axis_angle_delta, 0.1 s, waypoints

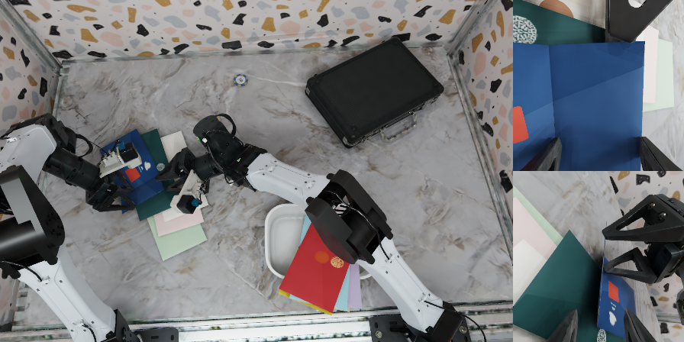R 349 233 52, -15 90 -40, 37 43 82, 38. L 325 323 37, -23 -60 -76, -80 -33 50, 63. Camera 51 38 828, 38 -2 -93, -5 -100 0

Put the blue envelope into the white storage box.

right position: -0.6 2.0 -0.4; rotation: -0.85 0.50 -0.16 1.4; gripper: 3.8
left position: -1.1 0.5 -2.7; rotation: 0.45 0.79 -0.42 5.1; gripper: 6.0
